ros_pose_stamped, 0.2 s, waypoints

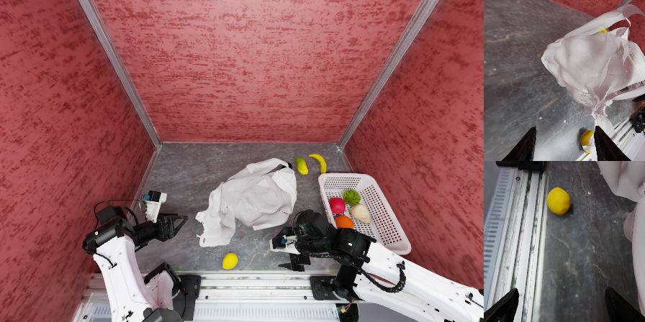R 96 -81 125, 1 65 -76, 100 4 5, 81. L 182 270 202, 59 -60 -53, -34 -79 51, 55. Camera -51 57 799, 63 0 -77, 0 -100 1
right_pose: {position: {x: 0.0963, y: -0.0814, z: 0.1250}, orientation: {x: -0.644, y: -0.682, z: -0.256, w: 0.235}}
right_gripper: {position: 0.0812}
left_pose: {position: {x: 0.1819, y: 0.2698, z: 0.2022}, orientation: {x: 0.874, y: -0.061, z: 0.361, w: 0.319}}
left_gripper: {position: 0.0545}

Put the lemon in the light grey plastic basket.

right_pose: {position: {x: 0.1024, y: -0.0339, z: 0.1118}, orientation: {x: -0.593, y: -0.696, z: -0.308, w: 0.262}}
right_gripper: {position: 0.0802}
left_pose: {position: {x: 0.1817, y: 0.2696, z: 0.2023}, orientation: {x: 0.874, y: -0.061, z: 0.361, w: 0.320}}
left_gripper: {position: 0.0547}
